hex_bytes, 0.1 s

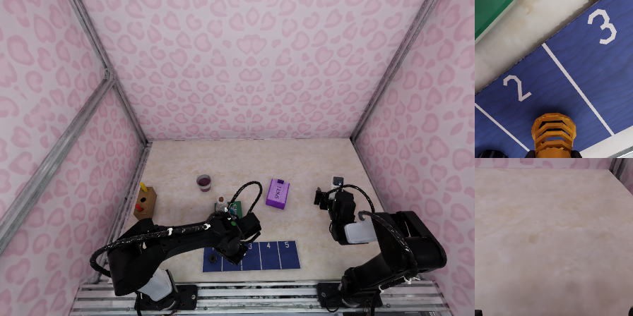R 384 804 486, 19 38 91, 98 -10 -16, 92. L -29 833 238, 2 100 0, 82 -2 -57, 24. Camera 884, -1 77 64, 100 1 0

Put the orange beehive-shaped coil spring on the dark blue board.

8008008008008008000007FB7FB7FD800800800C93
